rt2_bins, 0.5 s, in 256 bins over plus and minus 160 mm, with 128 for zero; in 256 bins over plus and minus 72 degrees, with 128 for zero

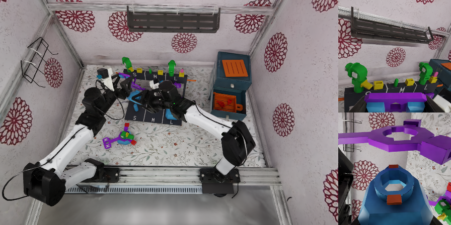R 289 99 267, 23 91 -34, 7 -37 -93, 65. L 357 156 354, 90 -44 1, -43 -87 23, 64. Camera -150 -33 972, 48 -1 -88, 0 -100 2

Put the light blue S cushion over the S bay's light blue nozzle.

0 144 103 101 116 82 122 189 154 123 42 148 139 148 194
